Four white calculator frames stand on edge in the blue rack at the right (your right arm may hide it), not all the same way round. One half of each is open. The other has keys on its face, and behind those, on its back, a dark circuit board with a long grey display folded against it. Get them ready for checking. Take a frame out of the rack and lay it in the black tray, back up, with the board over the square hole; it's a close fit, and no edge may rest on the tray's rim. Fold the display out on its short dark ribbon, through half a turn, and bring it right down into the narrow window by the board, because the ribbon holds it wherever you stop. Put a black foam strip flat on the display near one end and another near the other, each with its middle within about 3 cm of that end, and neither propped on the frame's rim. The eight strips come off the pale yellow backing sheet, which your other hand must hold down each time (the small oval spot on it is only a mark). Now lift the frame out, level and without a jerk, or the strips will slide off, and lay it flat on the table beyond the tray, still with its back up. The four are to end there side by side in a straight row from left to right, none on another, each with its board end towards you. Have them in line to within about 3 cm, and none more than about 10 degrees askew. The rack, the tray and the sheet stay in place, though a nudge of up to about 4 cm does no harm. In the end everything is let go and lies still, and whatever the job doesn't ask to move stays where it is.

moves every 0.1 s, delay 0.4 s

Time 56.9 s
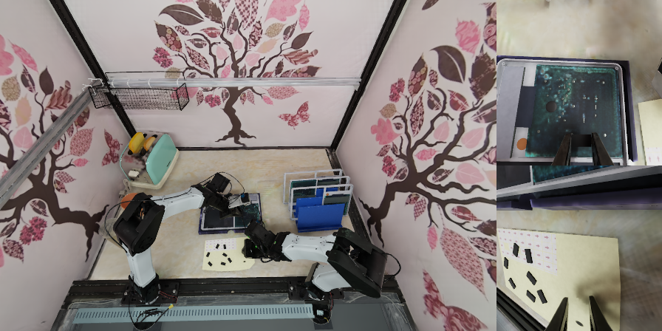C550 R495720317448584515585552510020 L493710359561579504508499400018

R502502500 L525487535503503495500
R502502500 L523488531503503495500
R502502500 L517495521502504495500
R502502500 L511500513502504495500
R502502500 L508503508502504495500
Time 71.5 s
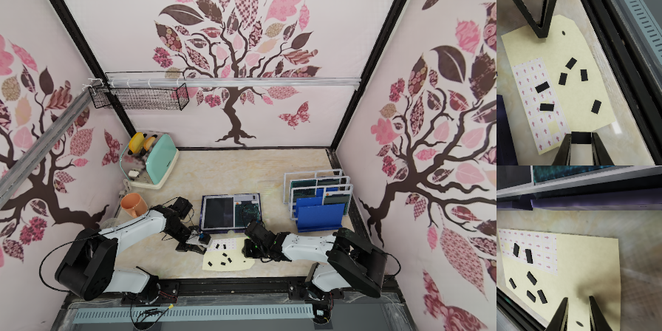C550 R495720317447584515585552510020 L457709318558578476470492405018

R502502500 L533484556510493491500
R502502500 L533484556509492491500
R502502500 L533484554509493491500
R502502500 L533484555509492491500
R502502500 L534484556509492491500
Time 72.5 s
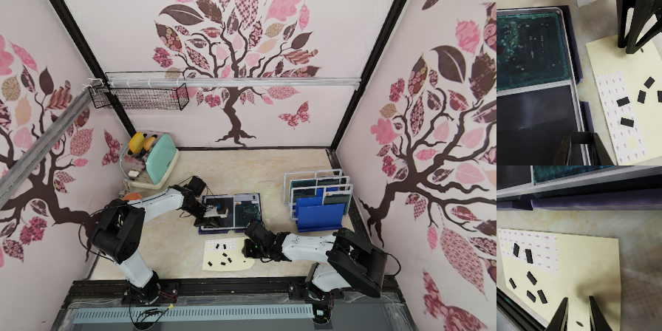C550 R495720317447584515585552510020 L470710347559579487489493401018

R502502500 L533482555508493491500
R502502500 L533481553509493491500
R502502500 L532484552509493492500
R502502500 L531485548509494492500
R502502500 L530485545509495492500
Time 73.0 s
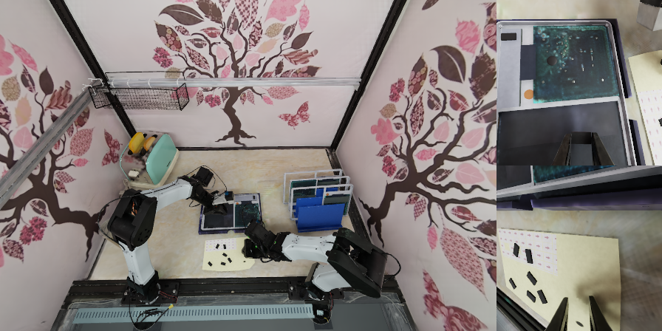C550 R495720317447584515585552510020 L476710360560580493498493400018

R502502500 L525492535508497491500
R502502500 L521496526508498491500
R502502500 L519498522508500491500
R502502500 L519496520509500491500
R502502500 L518493518509501491500
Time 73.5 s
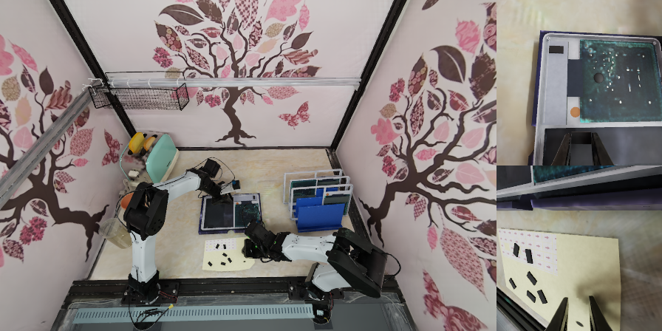C550 R495720317447584515585552510020 L481711372559581499506495400018

R502502500 L517490516508501491500
R502502500 L517489515508501491500
R502502499 L516490514507501491500
R502502500 L516490514507502492500
R502502500 L516490514507502492500
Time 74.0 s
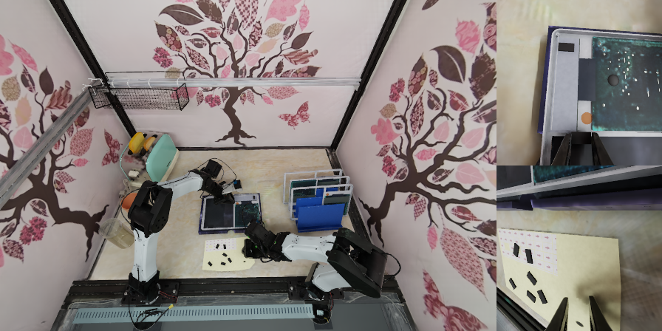C550 R495720317447584515585552510020 L482714374560580501508496400018

R502502500 L516489514507502492500
R502502500 L516488514508502491500
R502502499 L516490514507502492500
R502502500 L514494512506502492500
R502502500 L511499509505501494500
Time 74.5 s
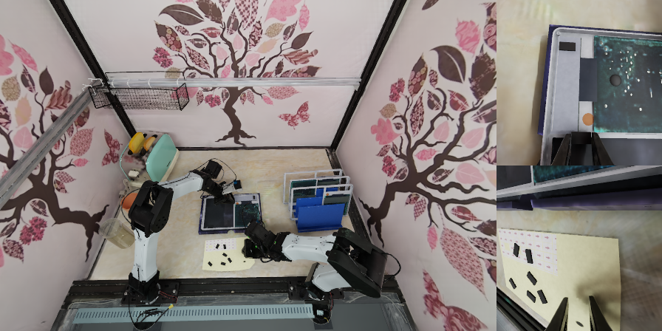C550 R495720317447584515585552510020 L482715375560580501508495400018

R502502499 L508501508504501495500
R502502500 L507500506504501496500
R502502500 L506501503502501496500
R502502500 L505500502502501497500
R502502500 L505499502502501497500
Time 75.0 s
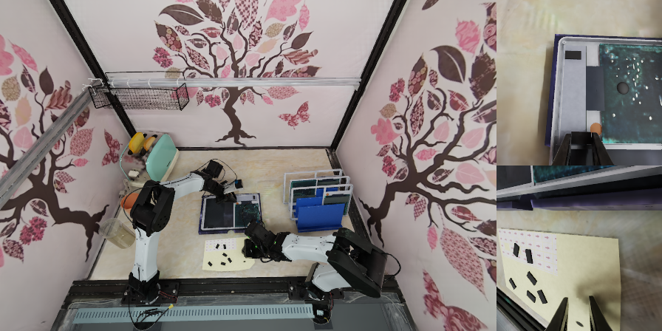C550 R495720317447584515585552510019 L484715377563578504507500400018

R502502500 L504499502501501497500
R502502500 L504499502501500497500
R502502499 L503499501
R502502500 L502499501
R502502500
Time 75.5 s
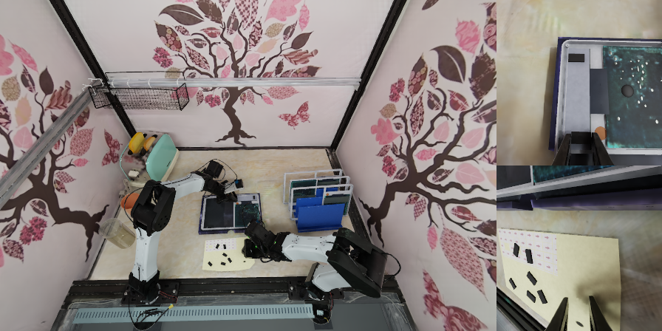C550 R495720317447584515585552510019 L485716378564577505507501400018

R502502500
R502502499
R502502499
R502502500
R501496500 L500499499500500500514
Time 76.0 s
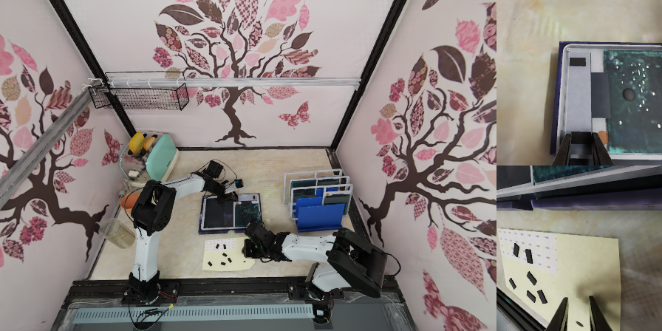C550 R495720317447584515585552510019 L486716378565576505507501400018

R500491500 L499499498500500500510
R499486501 L500497498500500500506
R498482501 L499494501
R497471501 L500490501
R494460502 L500485502
R492454505502497504500 L500475502
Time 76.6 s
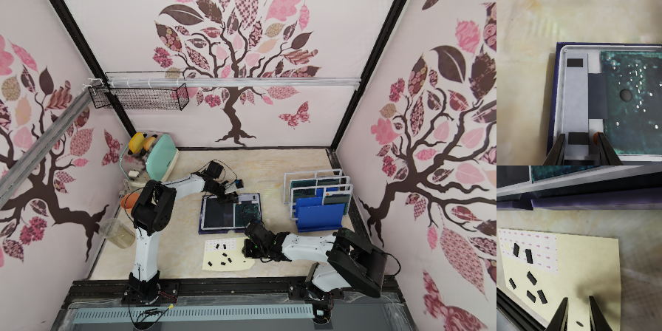C550 R496720317449585515586550509019 L486716377566575505506500400029

R493456507503496503500 L500465502
R494467513505491502500 L488463494
R493475520508486503500 L477462486503498501500
R493481518507486503500 L475468485503498501500
R490484518508484504500 L469476482502498501500
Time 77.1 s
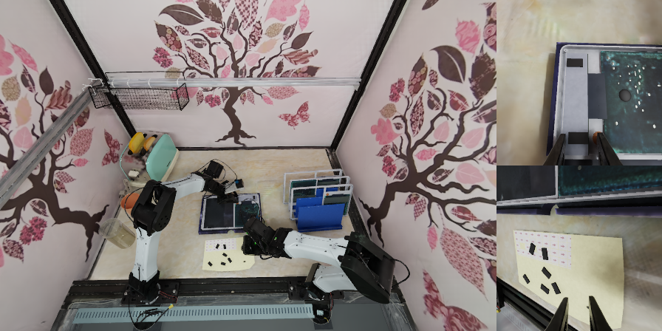C550 R495710318449584516586550511019 L486715377565576503507499400029

R486483518509482505500 L465484482502498501500
R484481522510482506500 L461489477501498502500
R482479525511481508500 L461485477503499502500
R480477526512480509500 L463482478504499501500
R480476526513480509500 L464483477504499501500
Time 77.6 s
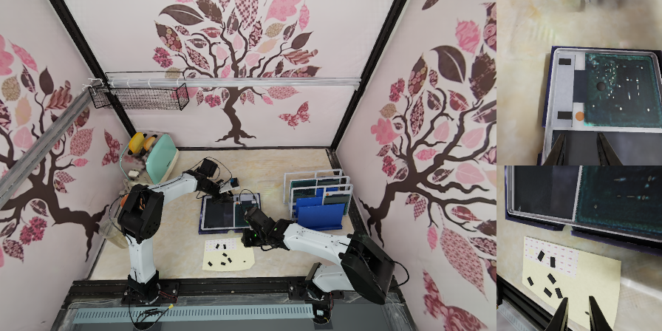C550 R495708325449584517585547524019 L478707370564576504509498400029

R479476526513480509500 L462485476503499501500
R479476527513480510500 L462486474
R480477527513480510500 L463487474502500501500
R480477527513480510500 L463488473501500501500
R480477527514480509500 L463489471501500501500
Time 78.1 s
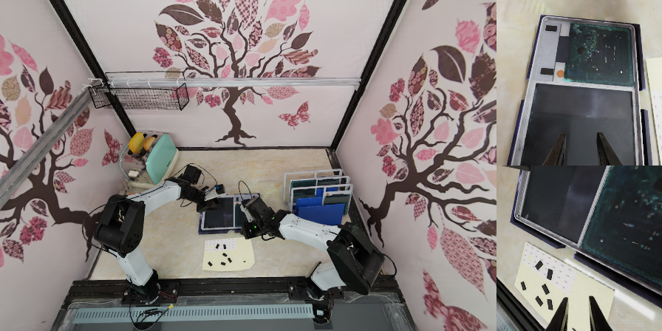C550 R493707334445582515578544544019 L464705361563578507514498401029

R480477526514480509500 L464490471
R481478527514480509500 L464490469501501502500
R482479527513480510500 L464490468500501502500
R482480527513480510500 L465490467
R482480526513480510500 L465491466499501501500
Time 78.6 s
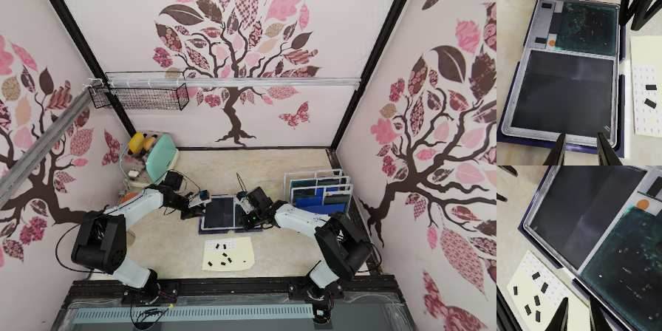C550 R490706344440579514567540562019 L449702352562578511518499402029

R482480526514480509500 L465492464499501501500
R482480525513480509500 L467493463
R482481529514478509500 L479494471499503501500
R483483532515476509500 L492495479499505500500
R484486533515475509500 L500496486499505500500
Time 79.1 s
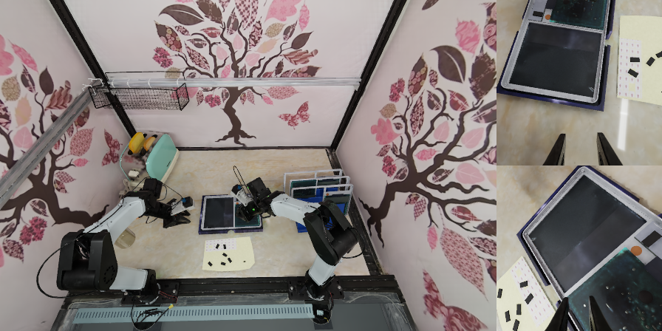C550 R487706354435575511552534578019 L434700343559579514523500403029

R485488532515474509500 L501496489499503500500
R484488530515473509500 L501496491
R484488529515472509500 L500496492
R488487516511479508500 L500496493
R490488513509480507500 L500498495
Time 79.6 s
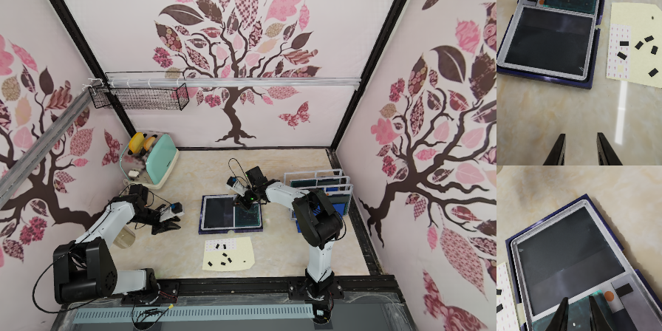C550 R483706368430571508531521593019 L428699338559580513522500402029

R492489510507482507500 L500499497
R490489515508482507500
R494490508504487507500
R496494501502491506500
R496495497500493506500
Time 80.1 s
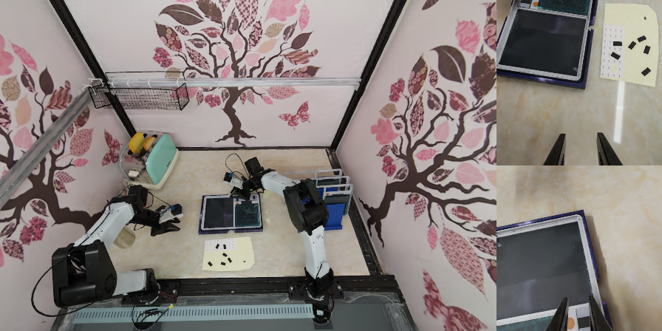C550 R479707379427568502508506599019 L429698336559580511520499402029

R496497498499494506500
R496499499499495506500
R496499500499496506500
R495496501500496506500
R495496502500497507500
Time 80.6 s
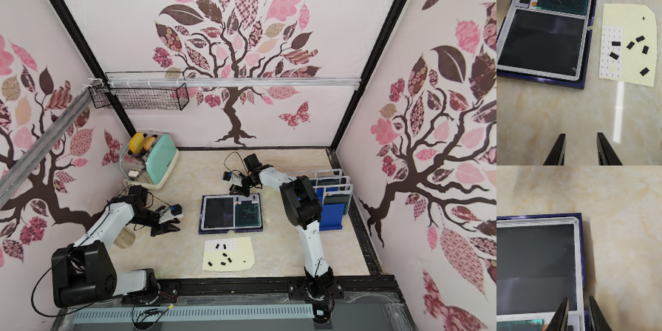C550 R478710381426568498498501600019 L429698336559580511520499402029

R495495502499497507500
R496493501499497507500
R496491500499497506500
R496489500499497506500
R496489500499497506500
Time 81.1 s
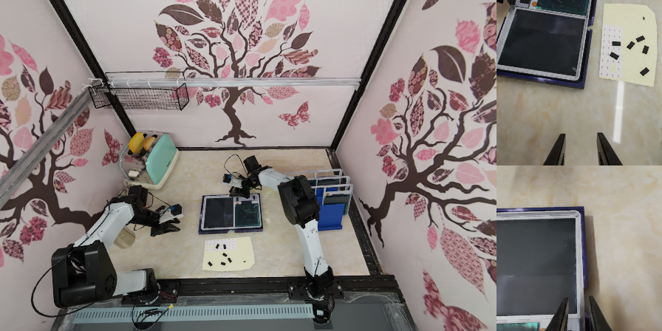C550 R478712382426568498497500600019 L429698336559580511520499402029

R496489500499497506500
R497490500499498506500
R497491500499499504500
R498494499499499503500
R498495500
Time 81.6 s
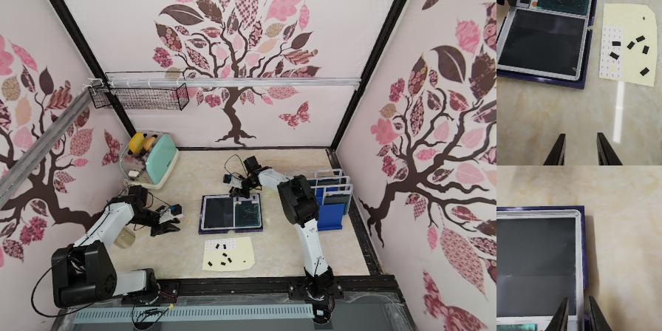C550 R478712382425566497496500600019 L428698336559580511520499402029

R499497500
hold
hold
hold
hold
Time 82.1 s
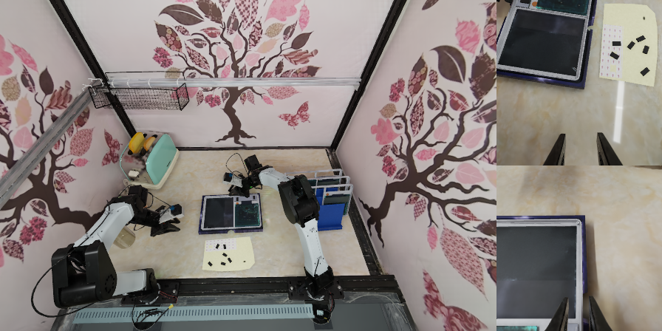C550 R477710382422563495494501600019 L428698336559580511520499402029

hold
R500504500
R500507500
R499511501
R499514501
R498516501
R498513500
R499513500
R499513499
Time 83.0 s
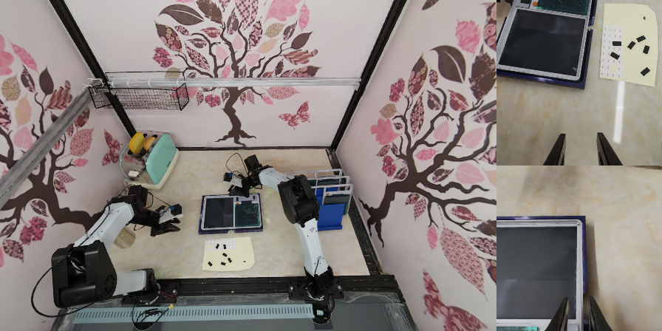C550 R477711382423563495494502600019 L428698336559580512520499402029

R500515498
R500514497
R500512497
R500509497
R500508497
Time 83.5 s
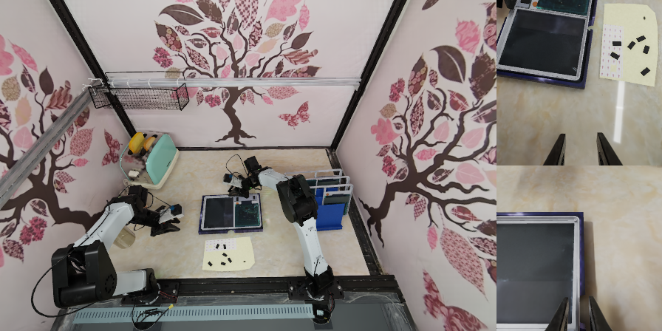C550 R476714383422563495494501600019 L428698336559580512520499402029

R500508497
R500509497
R500508497
R500505498
R500502500
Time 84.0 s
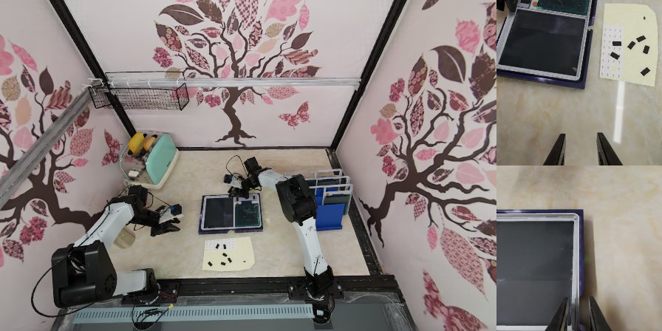C550 R476715383422563495494500600019 L428698336559580512520499402029

hold
hold
R500501501
R500502501
R501502501
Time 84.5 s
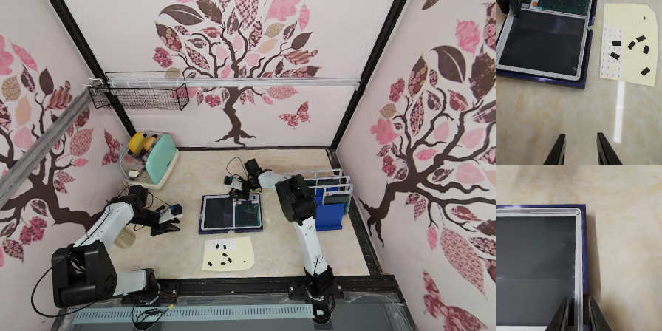C550 R477717382422563495494501600019 L428698336559580512520499402029

R501502500
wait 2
R501501500500500500481
R501501500500500500481
R500500499500500500494
hold
R499498500
